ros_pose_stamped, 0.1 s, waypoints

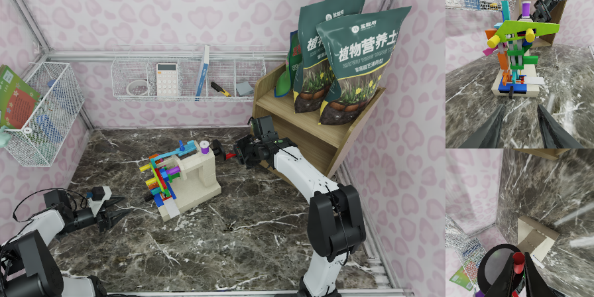R 439 -94 180, 48 55 -69, -61 -35 -71, 16. L 272 270 130, 51 -80 -30, -84 -54 -1, 49. Camera -122 -55 879, 64 0 -77, -1 -100 -1
right_pose: {position: {x: 0.4386, y: -0.0939, z: 0.1803}, orientation: {x: -0.817, y: 0.418, z: -0.096, w: 0.385}}
right_gripper: {position: 0.0156}
left_pose: {position: {x: 0.2720, y: 0.2696, z: 0.1300}, orientation: {x: 0.706, y: -0.392, z: 0.519, w: 0.281}}
left_gripper: {position: 0.0493}

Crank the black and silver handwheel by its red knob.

right_pose: {position: {x: 0.4409, y: -0.0927, z: 0.1759}, orientation: {x: -0.817, y: 0.421, z: -0.084, w: 0.386}}
right_gripper: {position: 0.0081}
left_pose: {position: {x: 0.2723, y: 0.2694, z: 0.1311}, orientation: {x: 0.704, y: -0.393, z: 0.521, w: 0.279}}
left_gripper: {position: 0.0499}
